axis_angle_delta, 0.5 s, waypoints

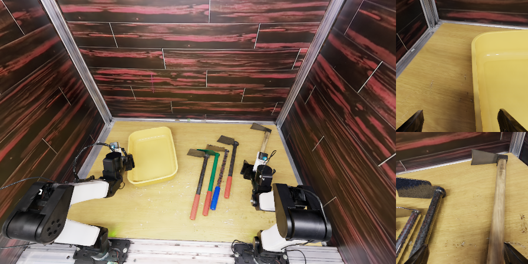R 364 -325 92, 93 -7 -35, -13 -98 -14, 73. L 373 326 107, 86 28 -42, 29 -96 -5, 72. Camera -116 -69 826, 68 2 -73, 3 -100 0

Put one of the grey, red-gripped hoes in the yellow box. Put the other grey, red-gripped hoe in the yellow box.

right position: -0.8 8.1 -3.2; rotation: 0.78 0.62 -0.06 23.0; gripper: 4.6
left position: -1.9 -14.9 -0.5; rotation: -0.14 0.87 -0.47 17.6; gripper: 4.6
